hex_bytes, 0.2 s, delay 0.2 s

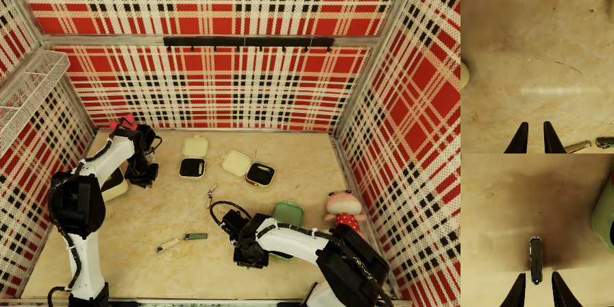R 69 860 268, 0 100 -1, 99 0 -14, 27. L -295 793 516, -1 100 -1, 100 1 -3, 15. Camera 883, 1 76 64, 100 -1 0

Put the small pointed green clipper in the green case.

800800800800800800B3E800800800800800800D76
